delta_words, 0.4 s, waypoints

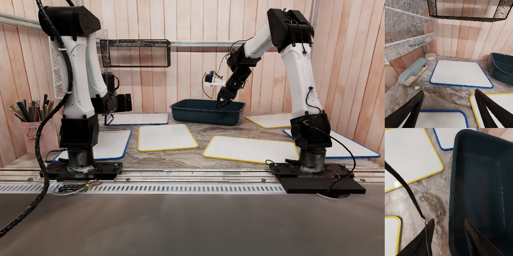R 115 211 1035, -49 82 29, 26 -18 95, 55. L -311 191 968, -13 18 98, 99 -6 14, 94. Camera 314, 0 29 96, 100 0 0

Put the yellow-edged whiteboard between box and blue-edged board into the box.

R left 29 down 9 near 33 tipnear 2 ccw 7 open 10 L right 18 down 16 near 14 tipnear 9 cw 3 tipright 4 close 14
